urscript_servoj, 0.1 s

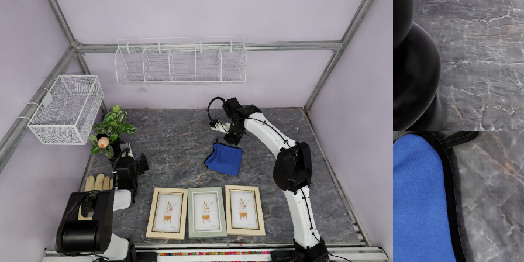R joints 24 134 124 -64 4 -39, 477 -103 90, 27 3 -96, 86 -46 23, 37. L joints 0 86 22 41 -14 -3, 382 346 86, 88 24 -40, 25 -97 -5, 91. Camera -108 67 872, 63 -1 -78, -1 -100 0
servoj([0.4212, 2.3309, 2.1606, -1.1235, 0.0782, -0.6862]) # right
rq_move(152) # right
servoj([0.0063, 1.5079, 0.3902, 0.7093, -0.2370, -0.0450]) # left
rq_move(0) # left

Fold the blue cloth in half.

servoj([0.4097, 2.4438, 2.2689, -1.2027, 0.0758, -0.7758]) # right
